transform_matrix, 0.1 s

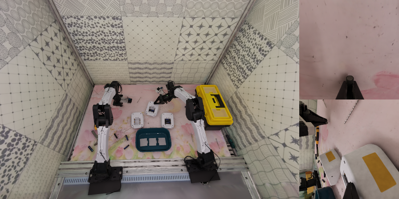R 482 -58 63, -5 83 -56, 27 -53 -80, 0. L 512 239 23, 6 -13 -99, -98 16 -8, 9. Camera -110 63 902, 60 -7 -80, -9 -100 2
right matrix: 0.961 0.272 -0.048 0.482 0.191 -0.528 0.828 -0.058 0.199 -0.805 -0.559 0.063; gripper: 0.000
left matrix: -0.170 -0.983 0.062 0.512 -0.978 0.161 -0.131 0.239 0.119 -0.083 -0.989 0.023; gripper: 0.009

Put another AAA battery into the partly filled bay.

right matrix: 0.967 0.252 -0.041 0.482 0.179 -0.553 0.814 -0.061 0.182 -0.794 -0.580 0.055
left matrix: -0.246 -0.964 0.105 0.493 -0.946 0.215 -0.242 0.166 0.211 -0.159 -0.965 0.071; gripper: 0.000
